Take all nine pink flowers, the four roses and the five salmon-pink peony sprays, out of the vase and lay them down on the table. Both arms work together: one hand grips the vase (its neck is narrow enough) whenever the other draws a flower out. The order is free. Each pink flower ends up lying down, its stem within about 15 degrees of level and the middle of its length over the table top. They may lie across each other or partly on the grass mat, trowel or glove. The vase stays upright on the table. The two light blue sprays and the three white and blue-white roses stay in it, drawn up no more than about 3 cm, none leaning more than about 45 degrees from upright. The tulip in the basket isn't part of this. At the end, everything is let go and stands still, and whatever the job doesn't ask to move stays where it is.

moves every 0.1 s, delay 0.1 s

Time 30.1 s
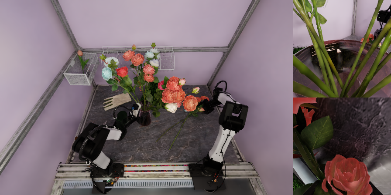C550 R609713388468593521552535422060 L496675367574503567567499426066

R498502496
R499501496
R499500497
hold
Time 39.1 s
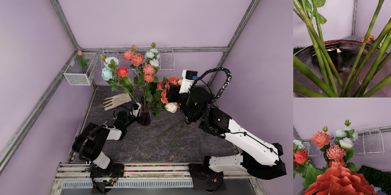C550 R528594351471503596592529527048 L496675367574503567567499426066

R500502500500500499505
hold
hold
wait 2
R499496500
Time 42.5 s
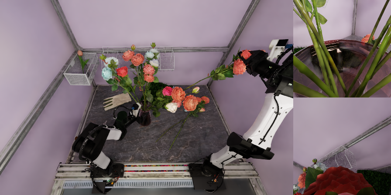C550 R608578376468510594568571515048 L496675367574503567567499426066

hold
hold
hold
hold
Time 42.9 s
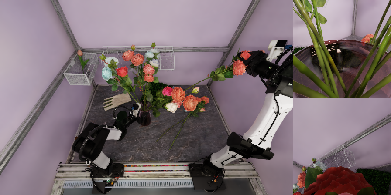C550 R608578376468511594568571515048 L496675367574503567567499426066

hold
R499498499
hold
hold
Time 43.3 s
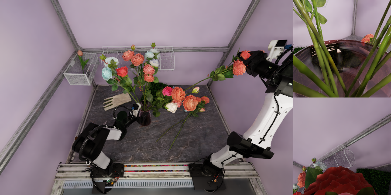C550 R608578376468511594568572515048 L496675367574503567567499426066

hold
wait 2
R503509501497501500500
R505518502494502500500
R509537505487504501500
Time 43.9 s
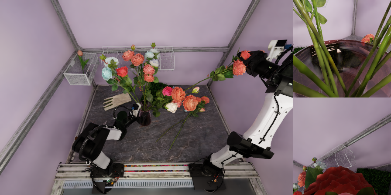C550 R608579376467512594568571515048 L496675367574503567567499426066

R512554507481506502500
R513573507473508503500
R512585506468509504500
R509591503465509505500
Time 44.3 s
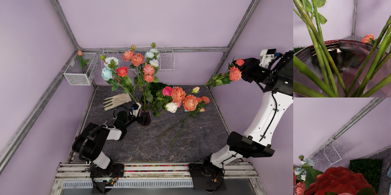C550 R612595378471529591566575497048 L496675367574503567567499426066

R505595503464509505500
R504597501463509505500
R505598501462509504500
R505598499462508504500
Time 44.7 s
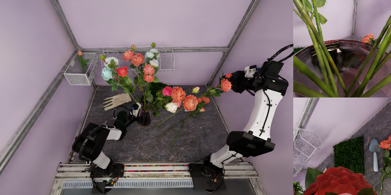C550 R613622379474557578560573466048 L496675367574503567567499426066

R504598496462508504500
R502597492462508504500
R500595490462507504500
R499593487462507503500
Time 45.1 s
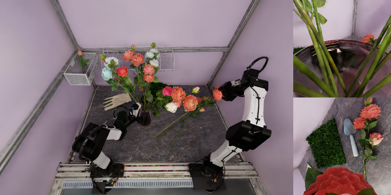C550 R614652379474581553555557439048 L496675367574503567567499426066

R498594485462506502500
R496594481462506501500
R496592479463505501500
R496588478466505498500
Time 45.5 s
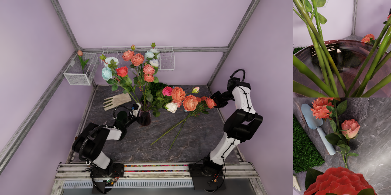C550 R613680377473594522551534421048 L496675367574503567567499426066

R497584479469504496500
R497572481475503494500
R498560484479502493500
R499542486485502493500
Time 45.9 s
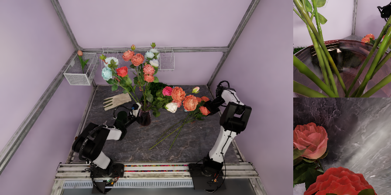C550 R612706373474597496550510414048 L496675367574503567567499426066

R500529488489502494500
R500517488491502495500
R499512488492502497500
R497509487492501498540
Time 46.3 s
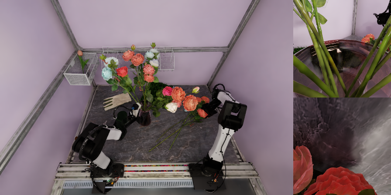C550 R613713373479597491549503413048 L496675367574503567567499426066

R496507486492501499540
R496506486492501499525
R496506486492501499500
R496506486492501499500
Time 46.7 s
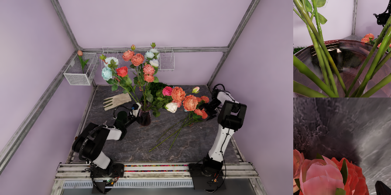C550 R613714373480597491549502413087 L496675367574503567567499426066

R496506487493501500500
R497504488494500500500
R498502491496500500500
R499500495
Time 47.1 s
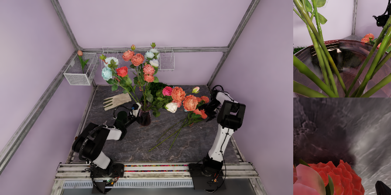C550 R612715371480597486548497412087 L496675367574503567567499426066

R499499498
hold
hold
hold
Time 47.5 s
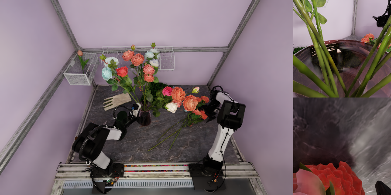C550 R612715369480597484548495412087 L496675367574503567567499426066

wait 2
R501493502
R502487503
R504475505
R507463508
R509452508
R509446504
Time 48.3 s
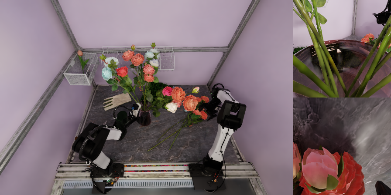C550 R613709372480597485548496412087 L496675367574503567567499426066

R499448493509496501500
R488453483518492501500
R479454474527489502500
R478444486539487500500
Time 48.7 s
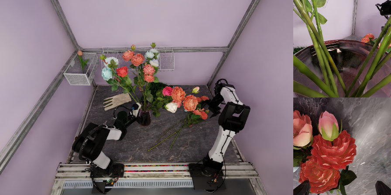C550 R611696367480597489551500414087 L496675367574503567567499426066

R479443498546486499500
R479448502547486499500
R477453502546485500500
R475453501546485499500
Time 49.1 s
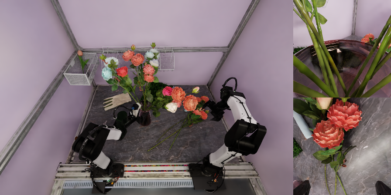C550 R603682358480596521559529425087 L496675367574503567567499426066

R474449501548485499500
R474446500549485498500
R473444499549484498500
R473444498548484498500
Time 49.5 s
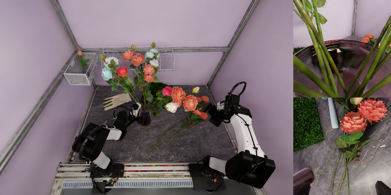C550 R595672351476582552566553448087 L496675367574503567567499426066

R473443496548484498500
R473442493548484497500
R473440490549484496500
R472438487549484496500
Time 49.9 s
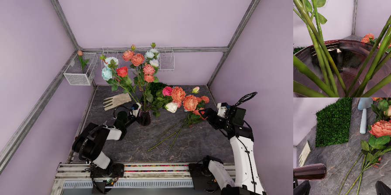C550 R586662346468557576571568480087 L496675367574503567567499426066

R472437484549484496500
R472436481549484496500
R473434477549484495505
R473434473549484495505
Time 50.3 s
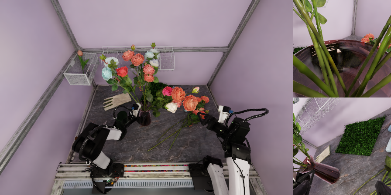C550 R578650340458524587572567517088 L496675367574503567567499426066

R472432467549484494500
R471433461549484494500
R474436459546486493500
R475441458543487493500
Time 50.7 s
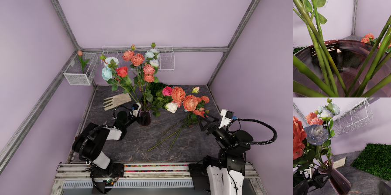C550 R571637333446491584569553549092 L496675367574503567567499426066

R481450463536490493500
R485460468530492494500
R490470476522495495500
R493477481516497496500
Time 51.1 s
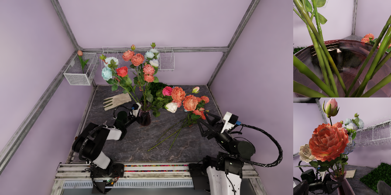C550 R566627326438473574564536568092 L496675367574503567567499426066

R495482484513499497500
R496485486511499497500
R496487487510499497500
R496488488509500497500
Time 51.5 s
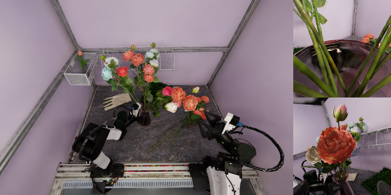C550 R565625324436470571564532570092 L496675367574503567567499426066

R497490490508500498500
R499492494506500498500
R500494497504501499500
R500497499
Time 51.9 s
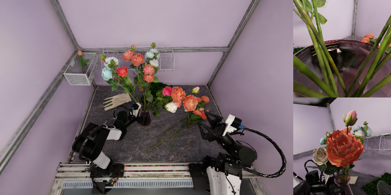C550 R564622322435466568563526573092 L496675367574503567567499426066

hold
R501500502
R501500502
R501500502
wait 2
R499499502498501501500
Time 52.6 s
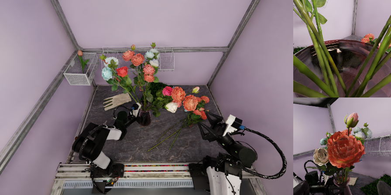C550 R564622322435466568564525573092 L496675367574503567567499426066

R497498504497502501500
R494496506494504502500
R494496510491507503500
R496499517487511503500
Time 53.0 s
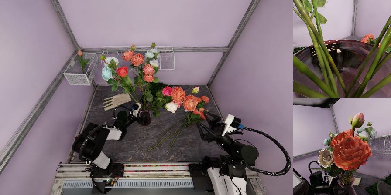C550 R561620320433466566560528575092 L496675367574503567567499426066

R501503525485516502500
R499503537484520502500
R495500543485521502500
R491495548490518501500
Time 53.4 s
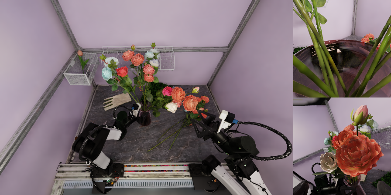C550 R554619324435474571560540570092 L496675367574503567567499426066

R491488548496515502500
R495480539502511504500
R494473526506505506500
R497468513509502507500
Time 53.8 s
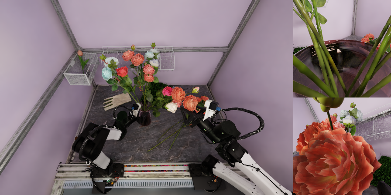C550 R548624339444488582571544555092 L496675367574503567567499426066

R500468505509500508500
R502472500508500507500
R503476498507500506500
R503479497506499506495
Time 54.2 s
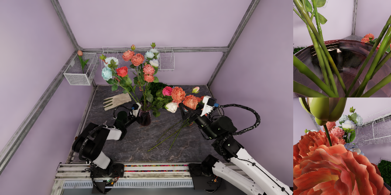C550 R547621342445485582571544555092 L496675367574503567567499426066

R503481497506499505495
R502482497505499505489
R502483497505499504489
R501485497504499504489
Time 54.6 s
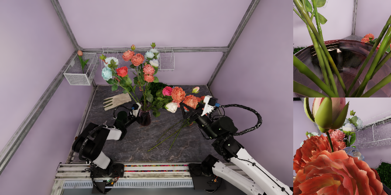C550 R548619342446482582570544556082 L496675367574503567567499426066

R501489498503499503489
R500495498502499502489
R499499499500499501489
R499501499500499500489
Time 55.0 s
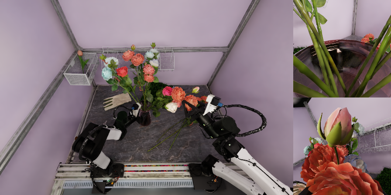C550 R548615342447477582569544557066 L496675367574503567567499426066

R499503500499499500489
R499503500499499499489
R499503500499500499489
R500503500499500499489
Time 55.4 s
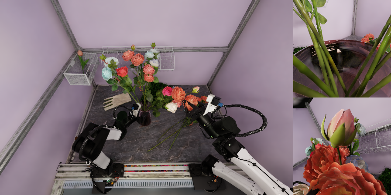C550 R548615341446477581568545558052 L496675367574503567567499426066

R500503501499500499489
R500503501499501499489
R500503500499500499495
R500503501499500499495
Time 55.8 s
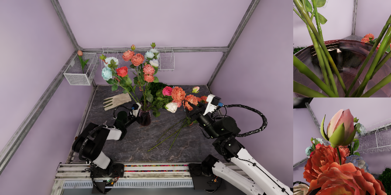C550 R548615341446477581568545558049 L496675367574503567567499426066

R500503501499500499495
R500503500499500499505
R500503500
R500503501
R500503501
R500503501
R499503501
R499503501
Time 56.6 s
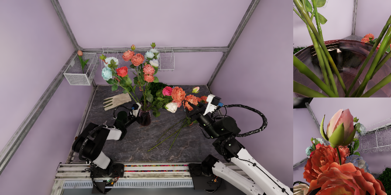C550 R548615341446477581568545558049 L496675367574503567567499426066

R500503501
R499503501
R499503501
R500502501
R499503500
R503497498500500499500
R506491496501499499500
R512480493502497499500
R517469490504497500500
R521455490504498501500
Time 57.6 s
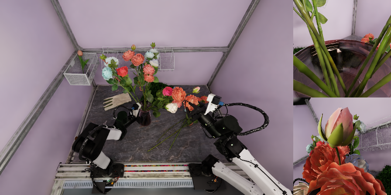C550 R549614341444480580567545559049 L496675367574503567567499426066

R520448491503498502500
R520447501500499503500
R517452513497500503500
R512465518496501503500
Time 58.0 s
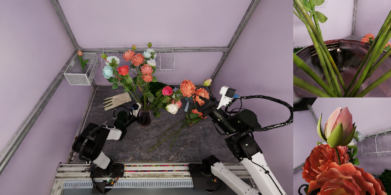C550 R556600341443481580567546558049 L496676367574504567567499426066

R509473517497501502500
R506481507
R505483500503500502500
R503485496505500502500
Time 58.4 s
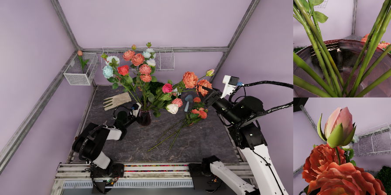C550 R559596347444487582567552554049 L496676367574504567567499426066

R503485496506501502500
R503485495506501502500
R503484495506501502500
R502485496506501502500
R502486497505501502500
R502487498505501502500
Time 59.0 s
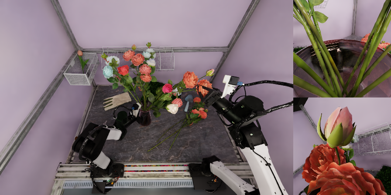C550 R559596347444488582567552554049 L496676367574504567567499426066

R502488498505501502500
R502491499504501501500
R501494500
R501497501
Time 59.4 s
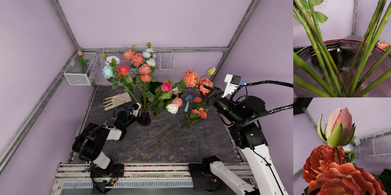C550 R559593346444484581566551555049 L496676367574504567567499426066

hold
hold
hold
hold
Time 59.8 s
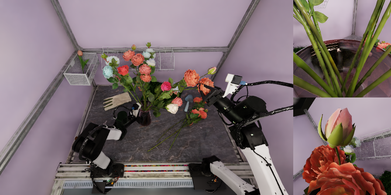C550 R559592346444483581566550556049 L496676367574504567568499426066

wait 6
R504499497500500501500
R507496493
R515491489500501503500
R520486484500501503500
R525480485499502505500
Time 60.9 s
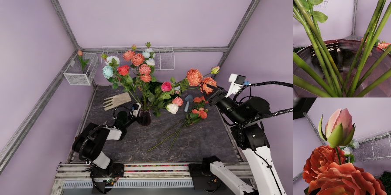C550 R562590345447481583566552554049 L496676367574504567568499426066

R526478489497502506500
R526478504495502509500
R523484521490501513500
R528496537486501516500
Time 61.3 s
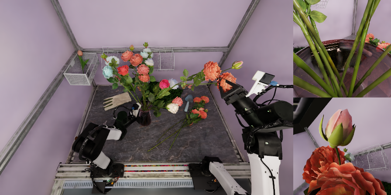C550 R574578340457473586567554550049 L496676367574504567568499426066

R534504544483501518500
R541512539482502519500
R544511531484502518500
R545516524483502517500
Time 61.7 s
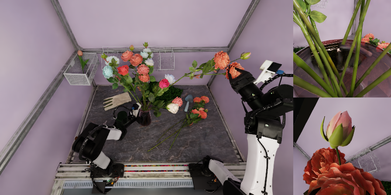C550 R588578354469480593561571535049 L496676367574504567568499426066

R545522522482501517500
R536535517479498518500
R529548515476496520500
R523555511476496516500
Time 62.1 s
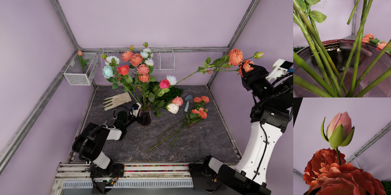C550 R606582361482489598555581519049 L496676367574504567568499426066

R519555507478498512500
R511546503483497508500
R505537500487497505500
R499528500490495505500
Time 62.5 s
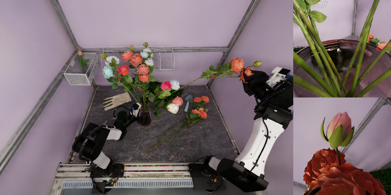C550 R615593363488504599550587503049 L496676367574504567568499426066

R496524501492494506500
R494521502493494507500
R494519502494494507500
R494518502494494507500
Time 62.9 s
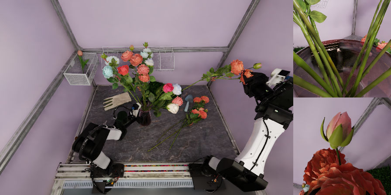C550 R616595363489507599551586500049 L496676367574504567568499426066

R494518502494494507500
R494516502495494507500
R496512501496496505500
R497506500498498504500
